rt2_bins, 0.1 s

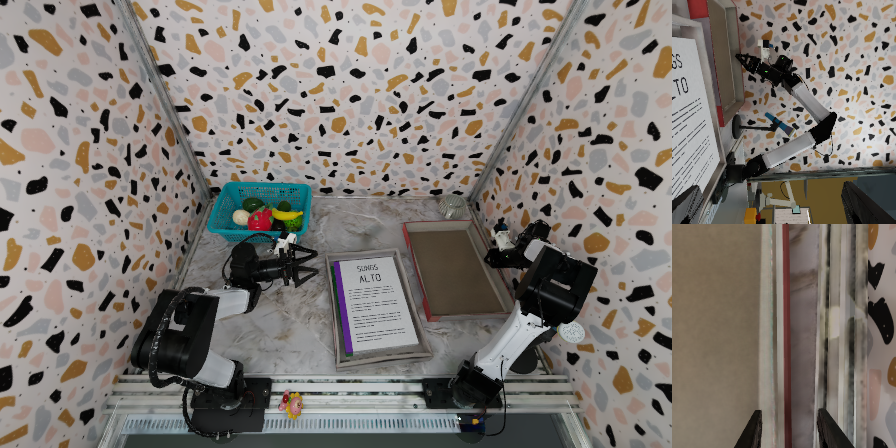R 408 -526 39, 49 2 -87, 6 -100 1, 36. L 281 97 204, 19 -98 0, 0 0 100, 89. Camera -136 54 862, 65 -2 -76, 0 -100 2

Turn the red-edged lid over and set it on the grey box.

0 128 128 127 128 128 128 255 128 128 128 128 128 128 41
